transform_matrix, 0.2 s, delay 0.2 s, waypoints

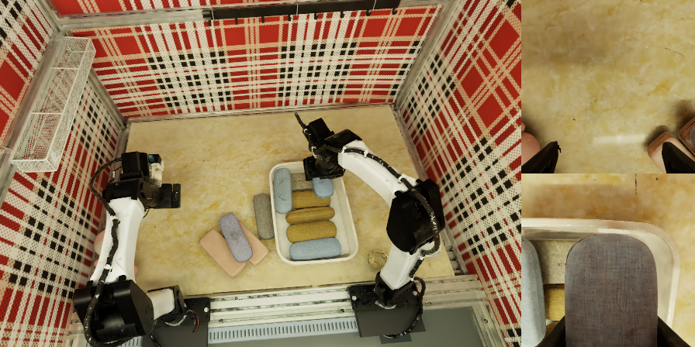R 366 -159 134, 26 -2 -97, 4 -100 3, 61. L 299 324 176, 40 -3 -92, -5 -100 1, 89. Camera -115 46 977, 51 -2 -86, -7 -100 -2
right matrix: 0.966 0.038 0.256 0.366 0.045 -0.999 -0.018 -0.159 0.255 0.029 -0.967 0.134; gripper: 0.061
left matrix: 0.914 -0.051 0.402 0.299 -0.043 -0.999 -0.029 0.324 0.403 0.009 -0.915 0.176; gripper: 0.089

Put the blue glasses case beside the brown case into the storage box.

right matrix: 0.956 0.049 0.290 0.367 0.064 -0.997 -0.045 -0.169 0.287 0.062 -0.956 0.134; gripper: 0.020
left matrix: 0.915 -0.047 0.400 0.299 -0.039 -0.999 -0.027 0.324 0.401 0.009 -0.916 0.176
